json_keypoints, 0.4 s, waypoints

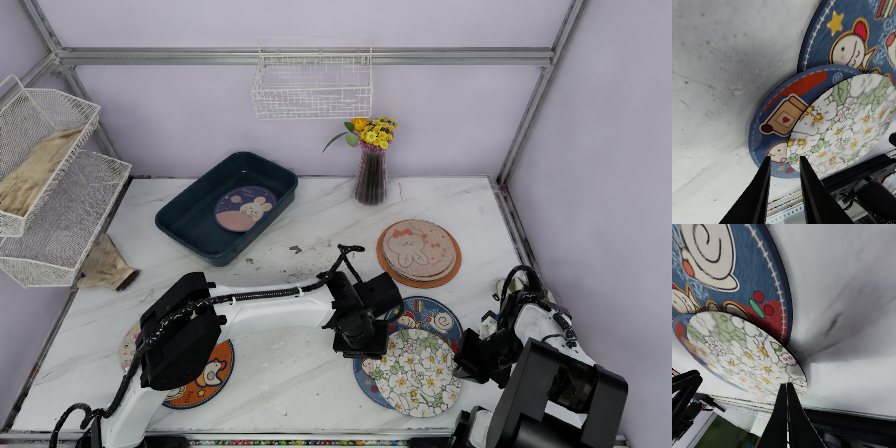R 149 -314 37, 1 37 -93, -49 -81 -33, 0. L 185 -140 38, -3 -28 -96, -16 -95 28, 27. Camera -129 -74 824, 64 1 -76, 0 -100 0
{"right": {"points": [146.8, -359.4, 148.6, 153.4, -306.4, 40.7, 143.7, -322.5, 34.0]}, "left": {"points": [188.4, -106.4, 153.2, 181.2, -162.3, 44.7, 188.8, -117.7, 31.4]}}

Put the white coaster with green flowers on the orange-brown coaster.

{"right": {"points": [145.7, -358.9, 140.6, 151.6, -305.4, 32.9, 141.9, -321.5, 26.2]}, "left": {"points": [182.5, -104.9, 145.4, 172.4, -159.3, 36.3, 179.9, -114.4, 23.5]}}
